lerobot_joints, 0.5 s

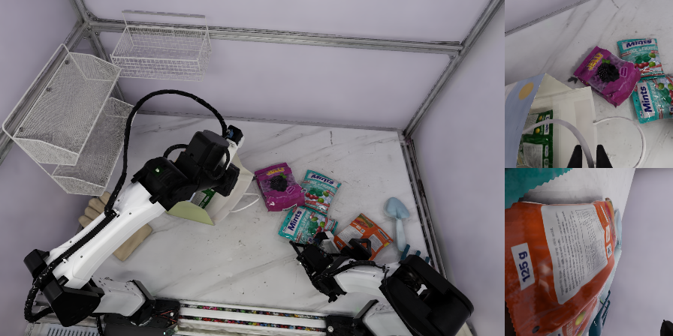R joints 44 83 18 -21 68 -6, 214 -306 49, 66 -65 -38, 31 -23 92, 87. L joints -39 80 88 -55 -6 -7, 302 81 304, 60 -35 -72, -50 -87 1, 8. Camera -100 6 942, 55 3 -84, 8 -100 2
{"right_j1.pos": 43.6, "right_j2.pos": 83.4, "right_j3.pos": 17.5, "right_j4.pos": -20.6, "right_j5.pos": 68.4, "right_j6.pos": -6.3, "right_grip.pos": 93, "left_j1.pos": -39.2, "left_j2.pos": 80.2, "left_j3.pos": 88.4, "left_j4.pos": -54.6, "left_j5.pos": -6.4, "left_j6.pos": -7.2, "left_grip.pos": 8}

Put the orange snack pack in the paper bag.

{"right_j1.pos": 41.4, "right_j2.pos": 79.0, "right_j3.pos": 17.9, "right_j4.pos": -18.6, "right_j5.pos": 66.6, "right_j6.pos": -11.6, "right_grip.pos": 83, "left_j1.pos": -39.2, "left_j2.pos": 80.2, "left_j3.pos": 88.4, "left_j4.pos": -54.6, "left_j5.pos": -6.4, "left_j6.pos": -7.2, "left_grip.pos": 3}
